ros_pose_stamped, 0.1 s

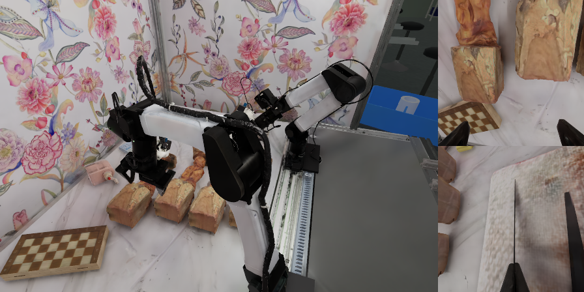R 234 -304 42, 69 33 -65, 3 -90 -43, 2. L 378 186 168, 19 -5 -98, -98 -1 -19, 95. Camera 11 595 675, 28 -75 -59, -94 -34 -1
right_pose: {position: {x: 0.2342, y: -0.3040, z: 0.0422}, orientation: {x: -0.905, y: 0.069, z: -0.363, w: 0.210}}
right_gripper: {position: 0.0018}
left_pose: {position: {x: 0.3783, y: 0.1857, z: 0.1678}, orientation: {x: -0.706, y: 0.701, z: -0.085, w: 0.051}}
left_gripper: {position: 0.0948}

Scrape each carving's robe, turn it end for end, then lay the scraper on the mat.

right_pose: {position: {x: 0.2316, y: -0.2998, z: 0.0361}, orientation: {x: -0.909, y: 0.082, z: -0.347, w: 0.218}}
right_gripper: {position: 0.0000}
left_pose: {position: {x: 0.3783, y: 0.1855, z: 0.1678}, orientation: {x: -0.706, y: 0.701, z: -0.084, w: 0.051}}
left_gripper: {position: 0.0952}
